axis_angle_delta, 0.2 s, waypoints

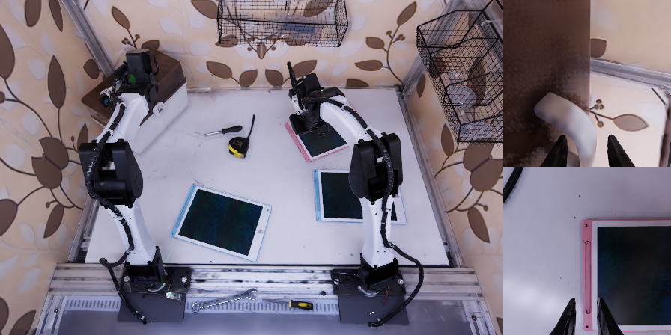R 487 -133 89, 33 15 -93, 39 -92 -1, 18. L 570 425 252, 68 62 -40, 23 34 91, 35. Camera -131 5 917, 49 3 -87, 2 -100 -2

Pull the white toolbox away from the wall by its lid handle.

right position: 0.0 0.0 0.0; gripper: 1.7
left position: 0.0 0.0 0.0; rotation: -0.23 0.44 -0.87 0.2; gripper: 0.0
